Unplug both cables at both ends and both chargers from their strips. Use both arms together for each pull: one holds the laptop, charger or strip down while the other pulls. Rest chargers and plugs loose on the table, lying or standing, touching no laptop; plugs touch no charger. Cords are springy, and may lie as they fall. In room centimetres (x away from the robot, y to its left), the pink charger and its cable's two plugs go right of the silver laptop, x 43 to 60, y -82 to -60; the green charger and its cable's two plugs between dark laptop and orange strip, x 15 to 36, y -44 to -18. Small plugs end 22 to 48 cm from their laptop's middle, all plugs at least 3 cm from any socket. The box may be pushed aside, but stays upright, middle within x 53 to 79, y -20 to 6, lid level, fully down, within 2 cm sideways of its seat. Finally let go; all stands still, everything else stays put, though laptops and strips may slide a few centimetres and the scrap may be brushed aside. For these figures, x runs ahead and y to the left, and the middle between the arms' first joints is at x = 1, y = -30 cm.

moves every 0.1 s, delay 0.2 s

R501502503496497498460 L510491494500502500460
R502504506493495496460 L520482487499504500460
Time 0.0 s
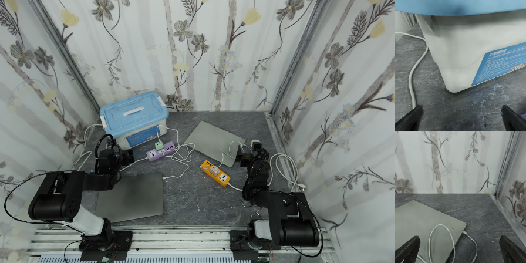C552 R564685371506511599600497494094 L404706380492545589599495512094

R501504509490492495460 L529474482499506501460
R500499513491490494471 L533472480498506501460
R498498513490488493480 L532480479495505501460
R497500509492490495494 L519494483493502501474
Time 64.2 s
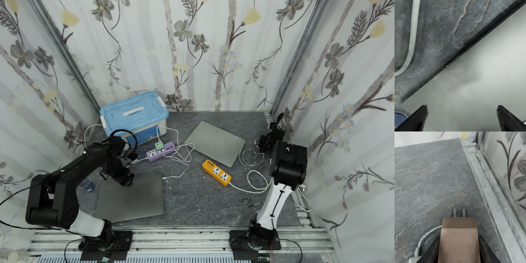C552 R602717406517562577597501477041 L413710340499600497586499448083

R503507505505501498490 L501497501
R503505504505501498490 L501498501
R503498505505501498490
R503499503503501499490
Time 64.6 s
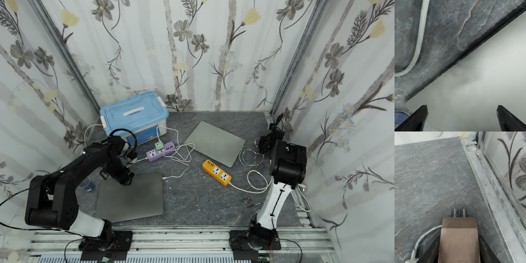C552 R602719407518560578597501477041 L413709340499600499586501449083

R502498502
R502499501
R501499500
R501498501
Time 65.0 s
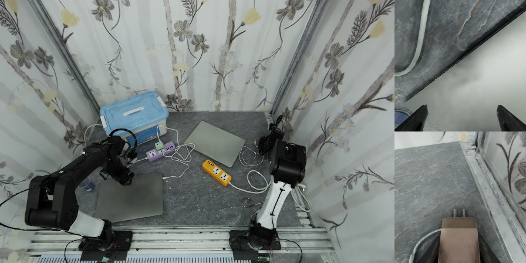C552 R602719407518558579597500477041 L413709340499600499586501449083

hold
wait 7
R501491502500504500490
R501484503500508500490
R502479510500514500490
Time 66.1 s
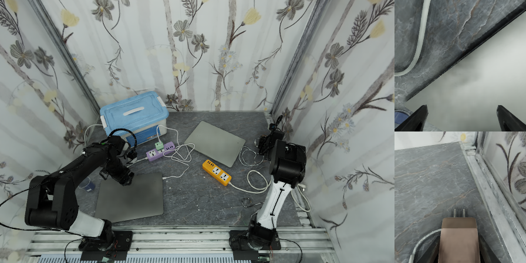C552 R602719407519558579597501477041 L413709340499600500586501449083

R502474517500519499490
R500476524501520499490
R501484524501520499490
R503497516500516500490
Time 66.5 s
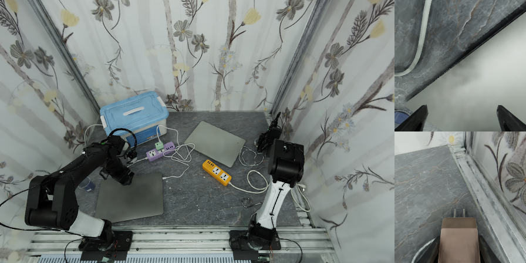C552 R603714412531558576593500462041 L413709341499600500586501449083

R504513505497513501490
R503518500496509501490
R500512502497506500490
R497506504
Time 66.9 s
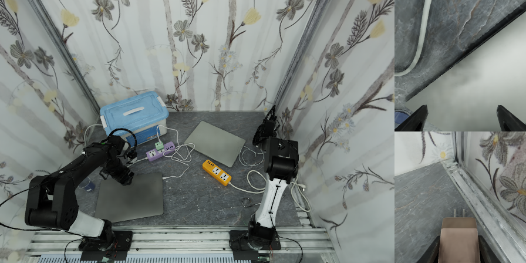C552 R605715416541558571587500450041 L413709341499600500586501449083

R495503504
R495503503
R496505503
R496505503
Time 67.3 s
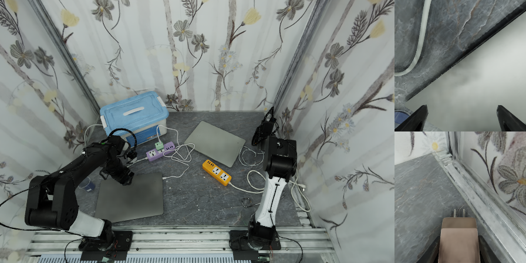C552 R605718416543559569585499448041 L413709340499600500586501449083

R495503503
R495500503
R495499503
R495499503
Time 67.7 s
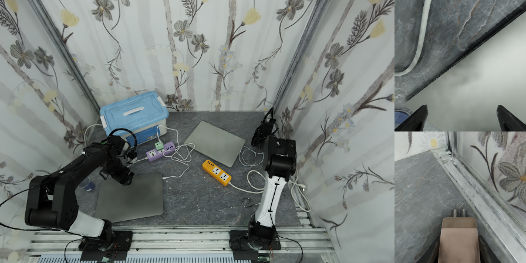C552 R605719416543559568585499447041 L413709340499600500586501449083

R495500502
R496500502
R498501501
R499502499
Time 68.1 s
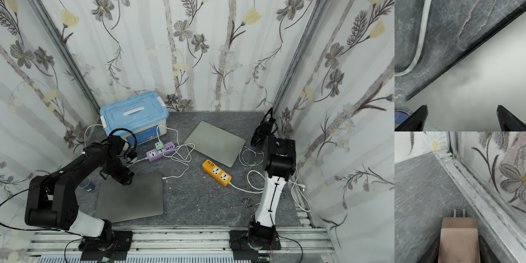C552 R604719417543558569585499448041 L413709340499600500586501449083

R500502499
hold
hold
R500501499500500500516 L500500500500500500460
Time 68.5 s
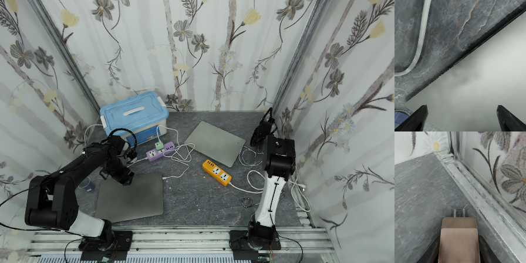C552 R604719417543558569585499448041 L413709340499600500586501449083

R500501499500500500516 L500500499500500500460
R500501499500500500514 L500500500500500500460
L500500500500500500460
L500500500500500500465
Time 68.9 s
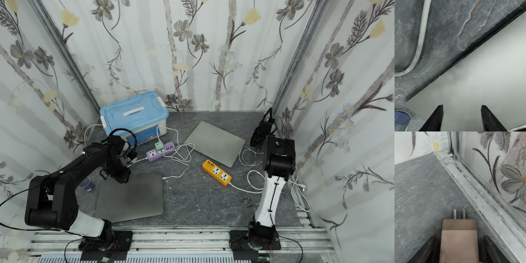C552 R604719417543557570585499448056 L413709340499600500586501449035

L500500500500500500487
hold
hold
hold
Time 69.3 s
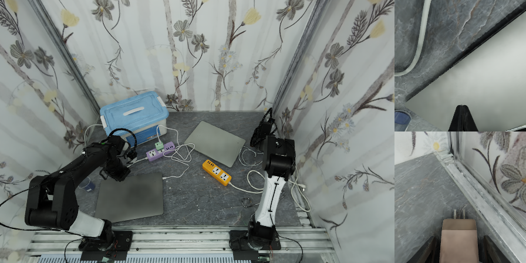C552 R604719416543558569585499448056 L413709340499600500586501449000

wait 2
R497488496500494500500
R494475492500489500500
R489461488500484500500
R486442489503481500500
R486434491505480500500
R479443487504478500500
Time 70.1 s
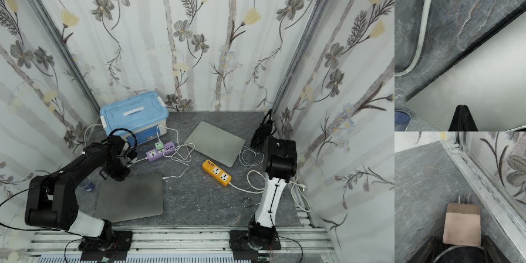C552 R600716412535560572590499457056 L413709340499600500586501449000

R471458482501475500500
R474476484499480501500
R469481483499479501500
R465481482500479501500
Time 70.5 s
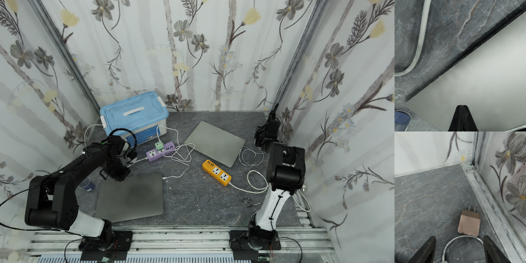C552 R594702408521557579597500474056 L413709340499600500586501449000

R466481481501480500500
R462475482502479500500
R458474483503478500500
R455476482502478501500
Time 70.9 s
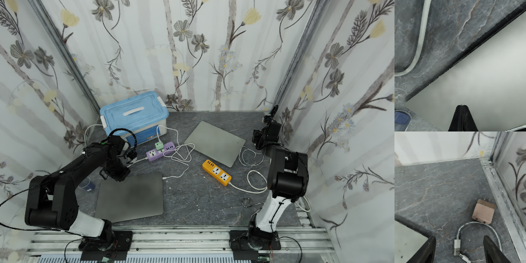C552 R587700403508559580599501489056 L413709340499600500586501449000

R453477480502477501500
R453478478502477501500
R455479478502478501500
R453480477502477501500
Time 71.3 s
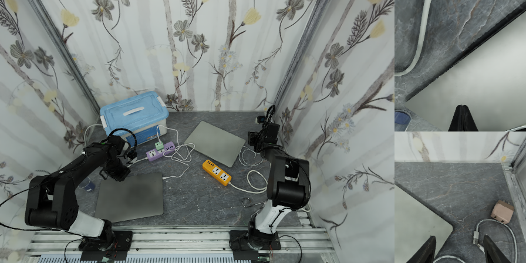C552 R575695398493558581600501508056 L413709340499600500586501449000

R452481477502476501500
R454483477502477501500
R453484476501477501500
R453485474501477501500
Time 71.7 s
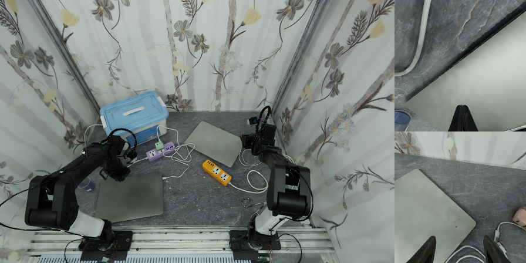C552 R562692392477557579596502527056 L413709340499600500586501449000

R455486475501478501500
R454488474501478502500
R453490473501477502500
R456491474501478502500
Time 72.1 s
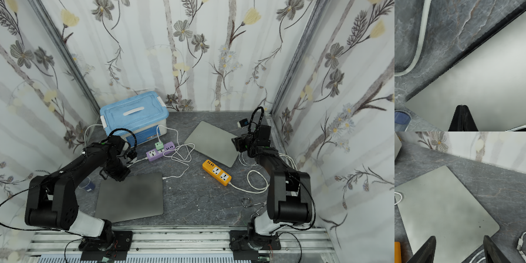C552 R548690386461558572589502546056 L413709340499600500586501449000

R455492473502478502500
R454492473502477502500
R457493474502479502500
R457494475502478502500
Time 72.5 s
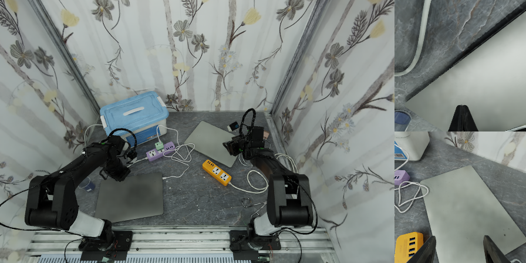C552 R537691381450558564580502560056 L413709340499600500586501449000

R457495474502478503500
R460496475502479503500
R459500475501478503500
R458503475500478502500
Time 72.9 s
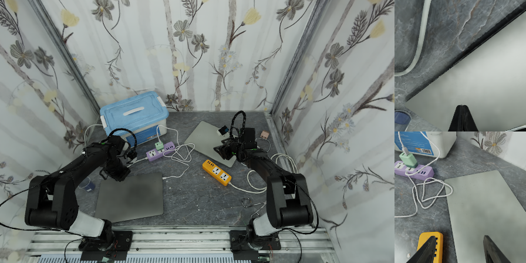C552 R523691375437556553565501576056 L413709340499600500586501449000

R460505476500479502500
R459507476500478502500
R459507477500478503500
R461507479500479503500
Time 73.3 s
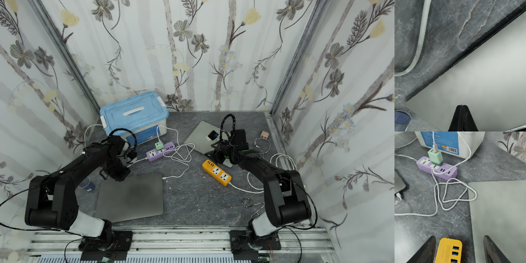C552 R513694369430557542552501585056 L413709340499600500586501449000

R459505481501478504500 L500502500
R458501483503478505500 L500505499
R458497486504479505500 L500507499
R457496485505478506500 L500509500
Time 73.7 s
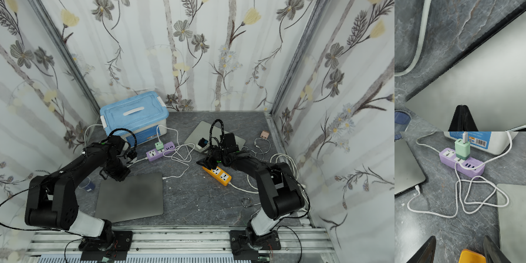C552 R502702363424559526535505593056 L413709340499600500586501449000

R456497485504478506500 L500512499
R459498485504479506500 L500514497
R459499484503479505500 L500515496
R463498485503480505500 L499514497
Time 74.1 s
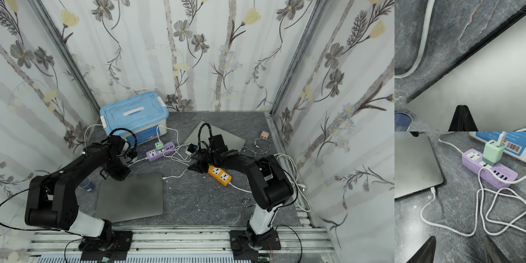C552 R489706358420558512517504598056 L413710341499600501586501449000

R466496487502482506500 L499513498
R472496487501484505500 L499513497
R482494489499488505500 L500511496
R484493489499489504500 L500510496
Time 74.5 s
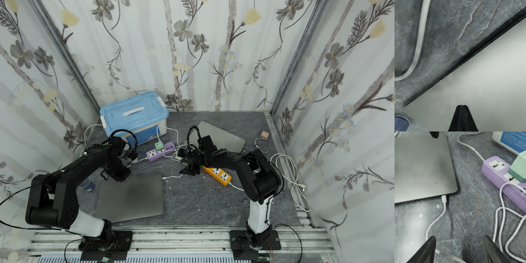C552 R479709355418557501502501600056 L413712341499600501586501449000

R486493489499490504500 L500508497
R485494489498490504500 L499508496
R486495489498491504500 L499508496
R488495490497491503500 L499508496
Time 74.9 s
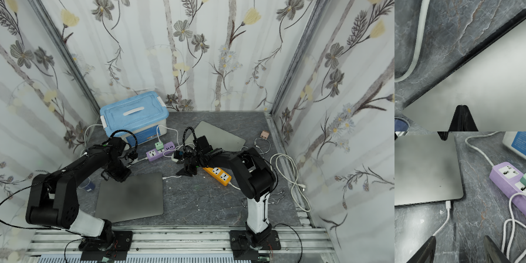C552 R475710354418557496495500600056 L413712341499600501586501449000

R489494490498492503500 L500507496
R488493491498492503500 L500504498
R489493490497492504500
R492493492497493504500
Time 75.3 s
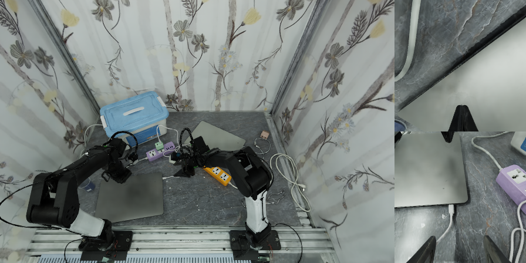C552 R473711352418557493491500600056 L413714340499600499586500449000

R495492493497494503500
R496491493497495503500
R496490494497495503500
R496491494497496503500
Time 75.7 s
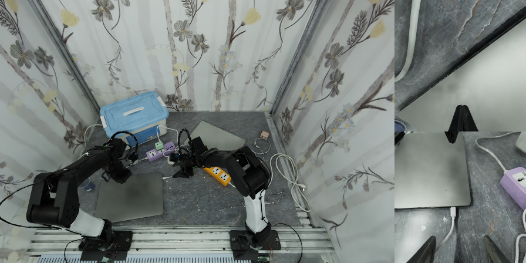C552 R472712352418557491489500599056 L413714341499600500586501449000

R497492494498496503500
R499496495498497502500
R499498496
R499498499
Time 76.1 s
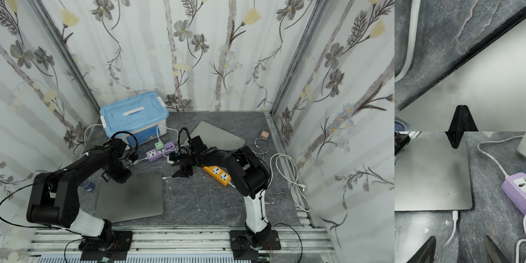C552 R471710351417554487486502599056 L413714341499600500586501449000

hold
hold
hold
hold
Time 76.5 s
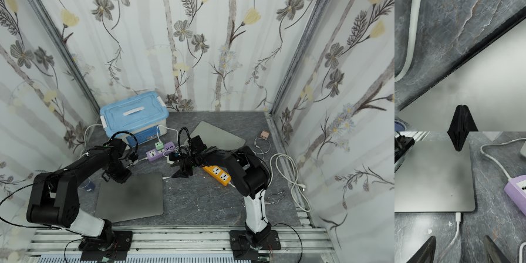C552 R470709350417554486485502599056 L413714341499600500586501449000

R490508498500501500470 L496507497500498500500
R481514495500501500470 L492513494500496500500
R482513496501501500484 L493511495500496500500
R483514499 L494508499501497500500
R487513504502504500500 L497506504
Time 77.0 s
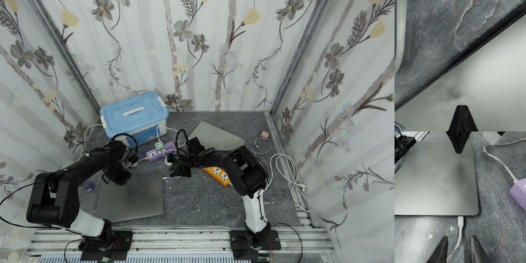C552 R466712347417553482481504598027 L412718337499600497587499451000

R488513506502504499500 L497507502
R489515505502504499500 L497509501500499500500
R491512506502504499500 L498508501
R492509508503504500500 L498508501
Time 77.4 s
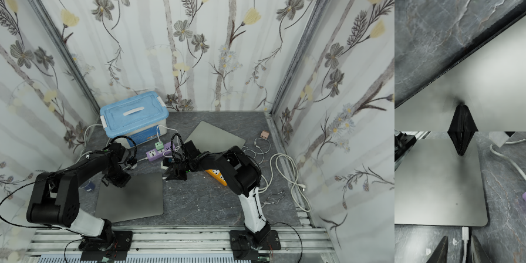C552 R462717345417553481481505598027 L411720337499600497587499452000

R495506509503504499500 L498506501500499500500
R496505509503504499500 L498506501
R496506508503504499500 L498506501
R495508508503504500500 L498506501
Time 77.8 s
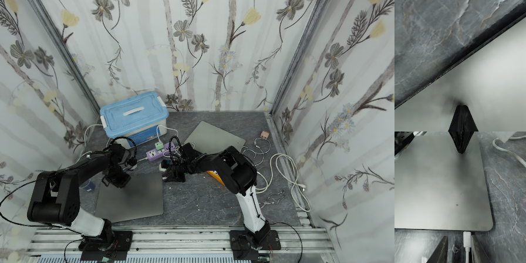C552 R461719345417553482481505598027 L411720337499600497588499452000

R495510507503504499500 L498506501
R497508507503504499500 L498506501
R498505507503504499500 L498506501
R499503507502504499500 L498506501
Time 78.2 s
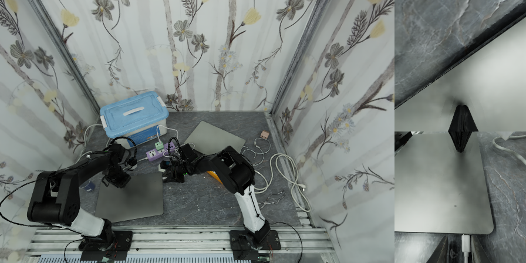C552 R459721345417553482482504598027 L411720337499600497588499452000

R500504507502504499500 L498506501
R501504506502503499500 L498506501
R501504506502503499500 L498506501
R501504505502503498500 L498506501
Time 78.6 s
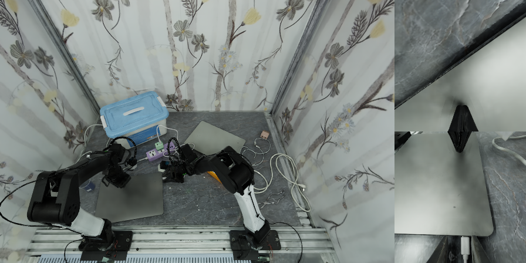C552 R459721346417553483482503598027 L411720337499600497588499452000

R501503504501502499500 L498506501
R501503502 L498506501
R501502500 L498506501
R501502499 L498506501
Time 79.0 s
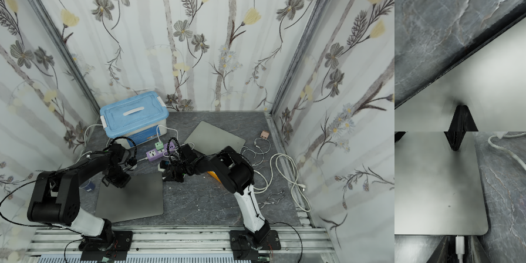C552 R459721347417554486484502599027 L411720337499600497588499452000

R502501499 L498506501
R502501499 L498506501
R502501499 L498506501
L498506501
L498506501
L498506501
L498506501
L498506501
L498506501
R500500499500500500474 L497509497499499501500
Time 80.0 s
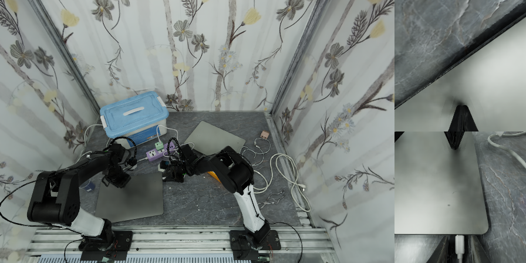C552 R459722347417554486484502599027 L411720337499600497588499452000

R500500498500500500474 L496511494497499502500
R500499499500500500490 L495514490495499503500
R501499499499500500492 L494516486493499503500
R505502501499501498492 L493519482492499504500
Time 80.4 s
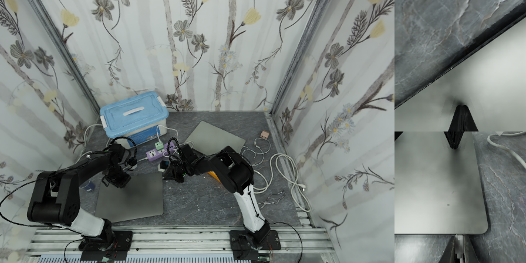C552 R459722347417554486485501599009 L411720337499600497588499452000

R510504502498503497492 L491521479490499504500
R509504501498502497492 L490524475488499505500
R508504501498502497492 L489526472487499506500
R516508504496504494492 L489524474488499506500
R523512507495506492492 L489523475489499506500
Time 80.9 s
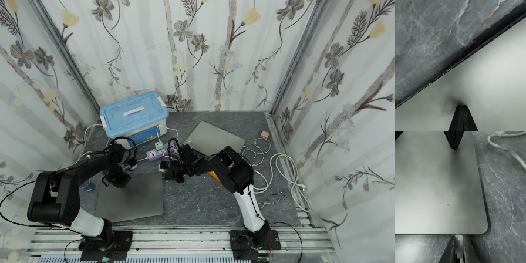C552 R459722347417553487485501599009 L411720337499600497588499452000

R529515509494508490492 L489523475489499506500
R534517511494509489492 L489523475489499506500
R536518512494509488492 L489523475489499506500
R539520513493510487492 L489523475489499506500
R542521514492511486492 L489523475489499506500
R544522515492512485492 L489523475489499506500
R546523516491512484492 L489523475489499506500
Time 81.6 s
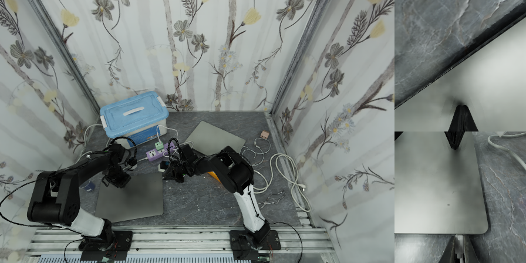C552 R459722347417553487484500599009 L411720337499600497588499452000

R549524516491513484492 L489523475489499506500
R549525516490513484492 L489523475489499506500
R549525516499507485492 L489523475489499506500
R549525516509500486492 L489523475489499506500
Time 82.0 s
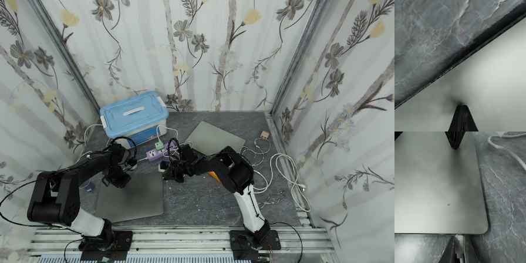C552 R459722347417553487484500599009 L411720337499600497588499452000

R549524516507501486492 L489523475489499506500
R500500500500500500492 L500500500500500500500
R500500500500500500492 L500500500500500500500
R501501502 L500500499
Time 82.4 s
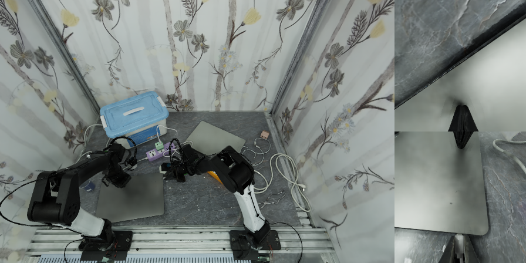C552 R460722347417553485478492597009 L412720337500600497588499452000

R502502503
R503502503
R507505505494506496492 L497503496498500501500
R512507506489511493492 L496505494497500502500
R512507506489511493492 L495508491496500503500
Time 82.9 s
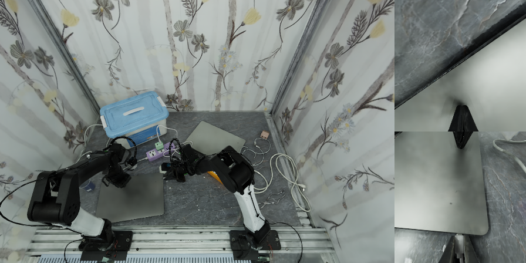C552 R460722347417553485479493597009 L412720337500600497588499452000

R512507506492509494492 L494511488494500503500
R519510509494509492492 L494513485493500503500
R526513512494510490492 L492515482492500504500
R532516514494511488492 L491518480491500505500
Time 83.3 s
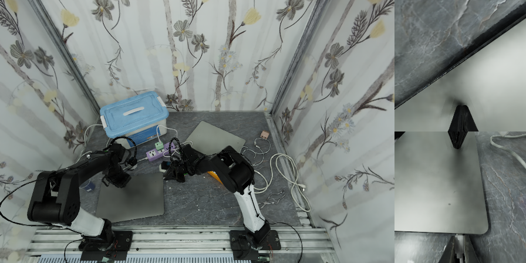C552 R460722347417553485482500598009 L412720337500600497588499452000

R536518516493512487492 L491520478490500505500
R538519517493513487492 L490520477489500505500
R541520518493514486492 L490520478489500505500
R544522518492514485492 L490519479490500505500
R546523519492515484492 L490519478490500505500
R549524520491516483492 L490519478490500505500
R551525521491516483492 L490519478490500505500
R551525521491516482492 L490519479490500505500
R551525521500509484492 L491519479490500505500
R551525521509503485492 L491519479490500505500
R551525521508504485492 L490519479490500505500
R551525521503507484492 L490519479490500505500
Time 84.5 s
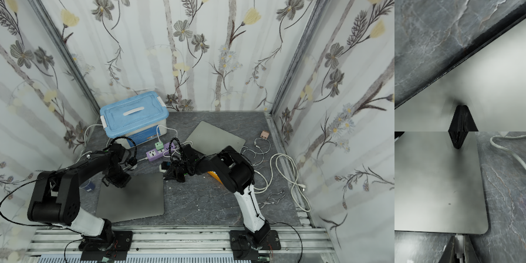C552 R460722347417553485479494598009 L412720337500600497588499452000

R550525521482523481492 L490519479490500505500
R550526521462538479492 L490519479490500506500
R550525521463537479492 L490519479490500506500
R550525521471531480492 L489519479490500506500
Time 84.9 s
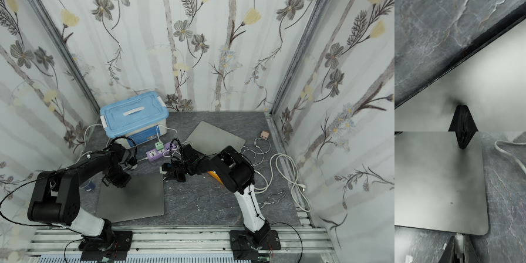C552 R461722347417553485481498598009 L412720337500600497587498452000

R550525522498512483492 L489519479490500506500
R550525521520496486492 L489519479490500506500
R550525522520496486492 L489519479490500506500
R550525522512502485492 L489519478490500506500
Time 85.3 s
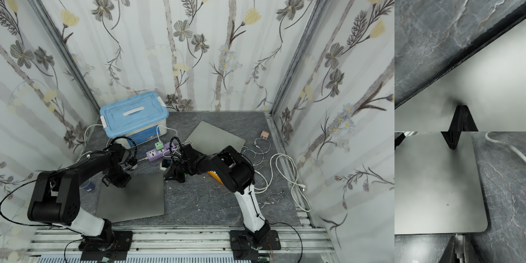C552 R461722347417553485483502599009 L412720337500600497587498452000

R549525521485522482492 L489519478490500506500
R549525522463538479492 L489519479490500506500
R549525522464537479492 L489519479490500506500
R549525522473531480492 L489519479490500506500
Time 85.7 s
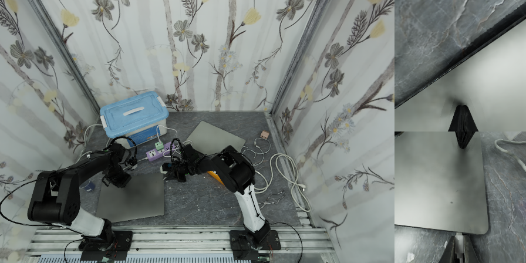C552 R461722347417553484481500598009 L412720337501600497588498452000

R549525522499512483492 L489519479490500506500
R549525522521496486492 L489519479490500506500
R549525522520496486492 L489519479490500506500
R549525522513501485492 L488519478490500506500
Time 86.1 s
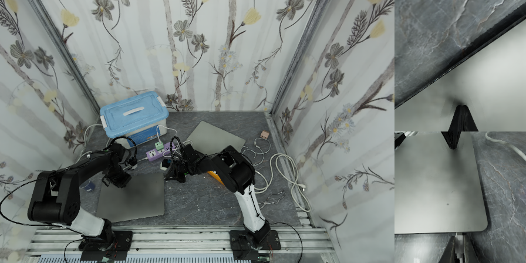C552 R461722347417553484483503599009 L412720337501600496588498452000

R548525522486522482492 L489519479490500506500
R548525522464538479492 L488519479490500507500
R548525522464537479492 L488519479490500507500
R548525522473531480492 L488519479490500507500
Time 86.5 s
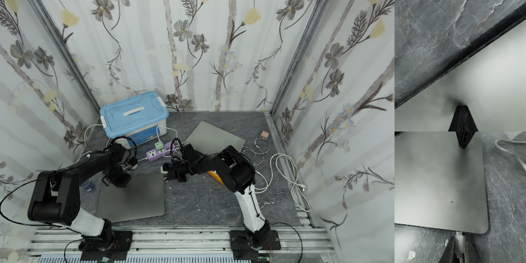C552 R462722347417553484481500598009 L412720337501600496588497452000

R548525523499512483492 L488519479490500507500
R548525523521496486492 L488519479490500507500
R548525523521496486492 L488519478490500507500
R548525523513502485492 L488519478491500507500
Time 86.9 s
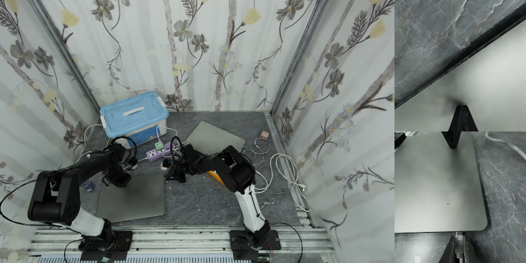C552 R462722347417553484483503599009 L412720337501600496588497452000

R547525522486522482492 L488519479490500507500
R547525522464538479492 L488519479490500507500
R547525522465537479492 L488519479490500507500
R547525523473532480492 L488519478490500507500
